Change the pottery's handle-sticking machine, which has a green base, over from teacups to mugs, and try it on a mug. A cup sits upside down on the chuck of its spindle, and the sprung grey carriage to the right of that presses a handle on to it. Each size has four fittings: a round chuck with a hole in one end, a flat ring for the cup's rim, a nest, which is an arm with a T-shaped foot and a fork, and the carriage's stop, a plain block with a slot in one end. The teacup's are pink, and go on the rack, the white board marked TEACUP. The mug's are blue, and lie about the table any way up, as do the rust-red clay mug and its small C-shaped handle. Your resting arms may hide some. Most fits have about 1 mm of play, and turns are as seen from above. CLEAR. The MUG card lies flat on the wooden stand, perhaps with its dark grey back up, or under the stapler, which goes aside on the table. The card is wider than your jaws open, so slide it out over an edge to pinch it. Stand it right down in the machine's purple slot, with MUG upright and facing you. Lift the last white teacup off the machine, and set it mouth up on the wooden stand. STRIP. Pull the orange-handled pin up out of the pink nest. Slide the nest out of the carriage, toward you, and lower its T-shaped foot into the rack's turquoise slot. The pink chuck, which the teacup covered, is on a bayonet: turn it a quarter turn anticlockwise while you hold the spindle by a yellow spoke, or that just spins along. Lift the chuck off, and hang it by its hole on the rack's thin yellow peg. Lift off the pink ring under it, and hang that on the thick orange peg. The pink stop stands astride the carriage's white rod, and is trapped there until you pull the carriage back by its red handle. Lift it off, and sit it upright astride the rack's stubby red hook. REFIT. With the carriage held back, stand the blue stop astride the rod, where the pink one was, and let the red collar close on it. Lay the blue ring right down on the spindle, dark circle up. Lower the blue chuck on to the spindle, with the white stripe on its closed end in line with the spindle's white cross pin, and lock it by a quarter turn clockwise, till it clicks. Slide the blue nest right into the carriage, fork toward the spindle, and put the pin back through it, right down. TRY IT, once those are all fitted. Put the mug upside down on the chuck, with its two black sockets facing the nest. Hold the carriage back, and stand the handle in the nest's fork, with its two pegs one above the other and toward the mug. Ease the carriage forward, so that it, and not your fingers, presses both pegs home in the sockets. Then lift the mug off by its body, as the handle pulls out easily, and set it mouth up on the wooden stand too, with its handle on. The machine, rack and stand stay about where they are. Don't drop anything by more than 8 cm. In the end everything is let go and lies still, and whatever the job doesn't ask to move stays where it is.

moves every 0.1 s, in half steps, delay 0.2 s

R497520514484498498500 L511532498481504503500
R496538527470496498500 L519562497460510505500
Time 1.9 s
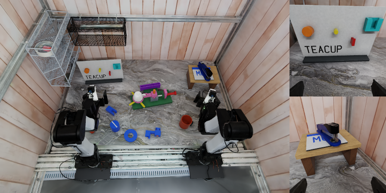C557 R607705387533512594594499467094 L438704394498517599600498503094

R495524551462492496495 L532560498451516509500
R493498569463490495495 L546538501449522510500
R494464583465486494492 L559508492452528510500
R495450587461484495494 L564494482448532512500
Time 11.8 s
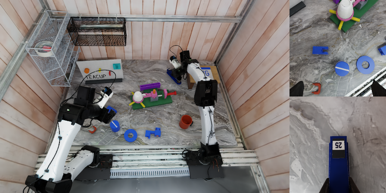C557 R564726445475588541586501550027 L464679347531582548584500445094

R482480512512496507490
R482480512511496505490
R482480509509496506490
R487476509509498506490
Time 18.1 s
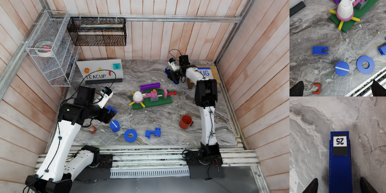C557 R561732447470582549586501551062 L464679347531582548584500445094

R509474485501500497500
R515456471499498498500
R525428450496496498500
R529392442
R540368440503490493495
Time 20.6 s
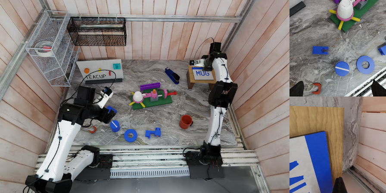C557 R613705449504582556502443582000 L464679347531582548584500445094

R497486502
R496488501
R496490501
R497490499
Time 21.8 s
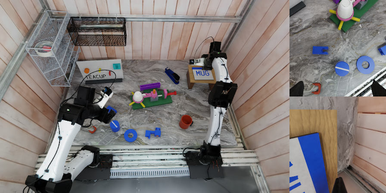C557 R612704450504581558502442581000 L464679347531582548584500445094

hold
R502508499
R500508500
R500506500
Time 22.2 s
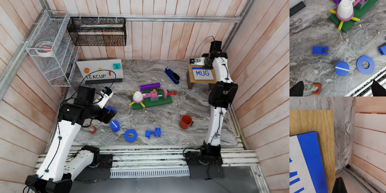C557 R612702450504581559502441581000 L464679347531582548584500445094

R500506500
R499518498
R499528498
R498526497
R498516501
R500502507
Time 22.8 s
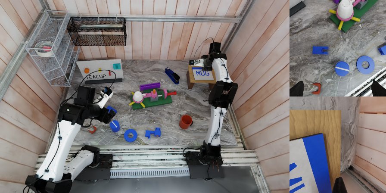C557 R612708448503583556502444583000 L464679347531582548584500445094

R499500506
R499502503
R499506498
R498510497
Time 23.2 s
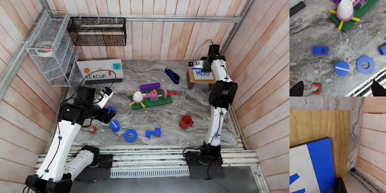C557 R612709449504581558502442581000 L464679347531582548584500445094

R499516496
R499514496
R499514496
R499514496
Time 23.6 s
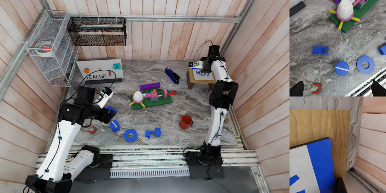C557 R612709449504580560502440580000 L464679347531582548584500445094

R499514496
R499514496
R499514496
R499514496
R499514496
R499514496
R499514496
R499514496
R499512496
R498512497
R498512497
R499512496
R498512497
R499512496
R499512496
R499512496
R498510487
R498510479
R499510469
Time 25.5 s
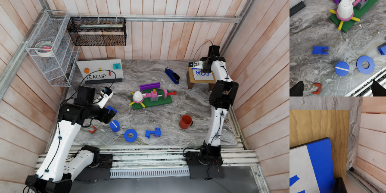C557 R612709449504580560502440580000 L464679347531582548584500445094

R498508461493500500500
R498508449491500501500
R499510443489500502500
R499510441489500502500
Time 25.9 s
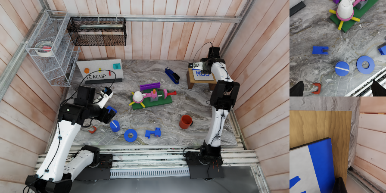C557 R612709448504578563501437578000 L464679347531582548584500445094

R499510441489500502500
R499510443489500502500
R497512445489500502500
R500512457489500502500
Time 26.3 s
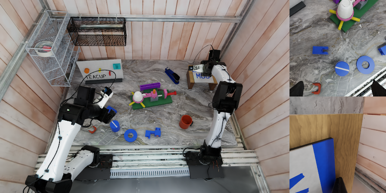C557 R610708441504577563501437577000 L464679347531582548584500445094

R500512467488500503500
R502514474487500502500
R502514474487500502500
R503506479487500502500
